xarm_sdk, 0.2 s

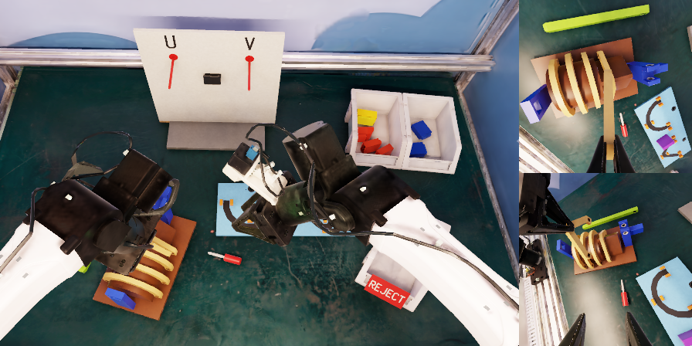R 264 -6 223, 10 71 -69, 86 -41 -30, 34. L 246 172 179, 27 3 -96, 85 -47 23, 8. Camera -2 -3 859, 48 -4 -88, -2 -100 3
right.set_servo_cartesian([264.4, -6.5, 222.8, -156.4, -40.8, 48.5])
right.set_gripper_position(302)
left.set_servo_cartesian([245.6, 172.1, 179.1, 166.8, -8.9, 63.2])
left.set_gripper_position(71)

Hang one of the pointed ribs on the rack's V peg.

right.set_servo_cartesian([261.8, -2.2, 236.3, -146.3, -30.0, 39.1])
right.set_gripper_position(310)
left.set_servo_cartesian([255.1, 151.4, 191.6, 153.6, -16.4, 62.7])
left.set_gripper_position(0)
